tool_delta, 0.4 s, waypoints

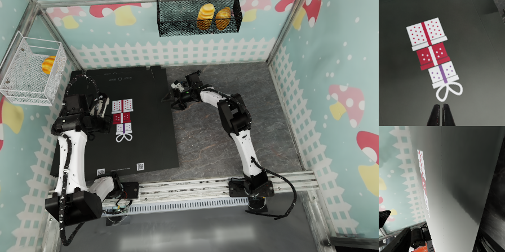R -101 897 590, -91 37 -17, 37 93 4, 72. L -332 766 411, 12 85 52, 98 -1 -21, 0. Camera 965, 1 89 46, 100 -1 0

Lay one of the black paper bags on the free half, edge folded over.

R503502501498501501501 L500500500500500500501
